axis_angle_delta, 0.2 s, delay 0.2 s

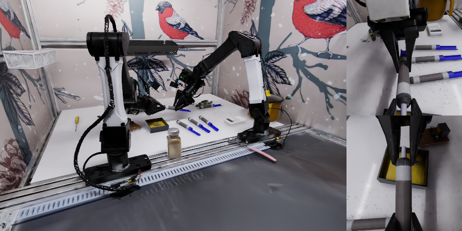R 292 -26 86, -10 74 -66, 99 13 0, 18. L 281 56 102, 14 -93 -34, -99 -10 -13, 18. Camera -511 336 390, 85 -37 -37, -40 -92 0

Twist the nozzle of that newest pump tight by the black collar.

right position: -0.2 0.2 0.2; rotation: 0.33 0.76 0.56 0.8; gripper: 0.0
left position: 0.0 0.0 0.0; rotation: 0.15 -0.93 -0.35 2.9; gripper: 0.4
